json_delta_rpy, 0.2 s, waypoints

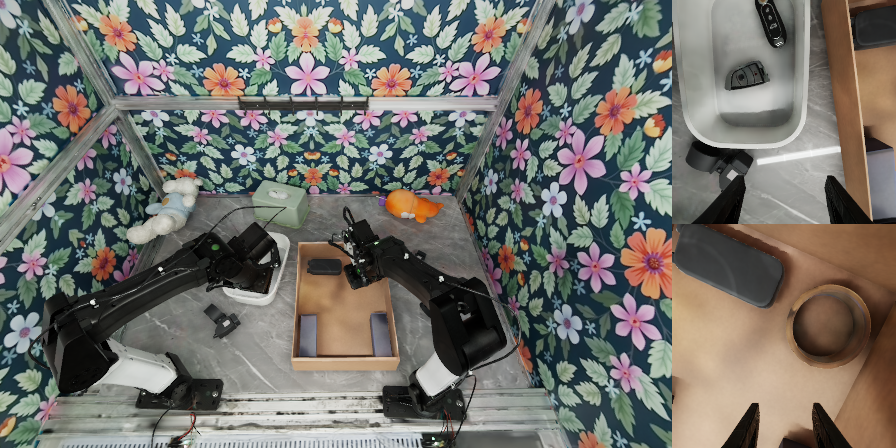R 296 -142 90, 26 15 -95, 43 -90 -3, 38. L 235 129 164, 32 -5 -94, -14 -99 0, 60. Camera -157 -83 882, 64 1 -77, 3 -100 1

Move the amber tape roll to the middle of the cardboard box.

{"right": {"position": {"x": 23.7, "y": 9.9, "z": -7.3}, "rotation": {"roll": 1.1, "pitch": -4.6, "yaw": 3.5}, "grip": 0.40}, "left": {"position": {"x": -0.1, "y": 0.1, "z": 0.1}, "rotation": {"roll": 0.0, "pitch": 0.0, "yaw": 0.1}, "grip": 0.63}}
